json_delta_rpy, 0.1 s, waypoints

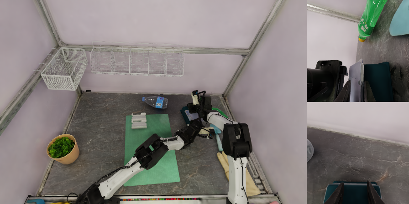R 628 -170 73, 77 29 -57, 34 -94 -1, 37. L 498 -215 68, 86 -47 -21, -30 -12 -95, 19. Camera -95 85 881, 66 1 -75, 7 -100 6

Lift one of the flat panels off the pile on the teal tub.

{"right": {"position": {"x": -1.5, "y": 2.8, "z": -1.8}, "rotation": {"roll": -0.5, "pitch": 0.6, "yaw": 0.4}, "grip": 0.39}, "left": {"position": {"x": 0.2, "y": 1.3, "z": -1.9}, "rotation": {"roll": 0.5, "pitch": 0.0, "yaw": -0.4}, "grip": 0.20}}
